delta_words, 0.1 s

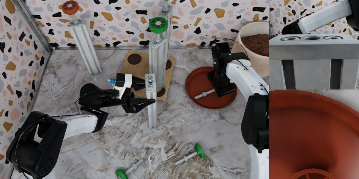R 293 816 482, 15 97 17, 32 12 -94, 58. L 2 604 352, 99 -16 2, 2 1 -100, 61. Camera 853, -7 85 52, 100 8 0

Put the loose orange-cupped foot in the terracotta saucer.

R up 1 tipaway 0 close 40 L right 0 tipaway 0 close 41
